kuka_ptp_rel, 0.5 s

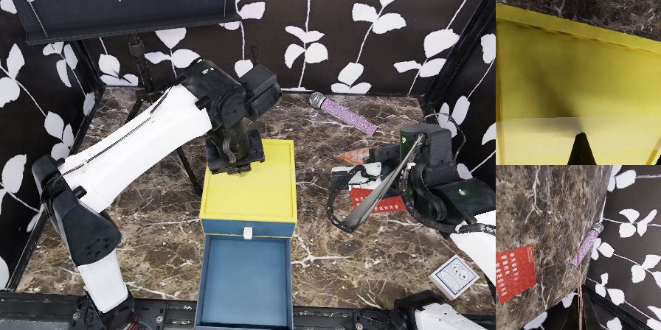R joints 20 55 50 -34 5 -90, 293 -221 224, 76 16 -63, 60 19 78, 4. L joints -46 102 111 -88 -1 -57, 246 49 237, 13 -14 -98, 17 -97 16, 0. Camera -123 23 777, 58 2 -82, 4 -100 1

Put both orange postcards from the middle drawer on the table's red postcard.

R: PTP_REL {A1 -6.72, A2 6.52, A3 -27.92, A4 36.00, A5 1.76, A6 0.42}
R: GRIP(0.5)
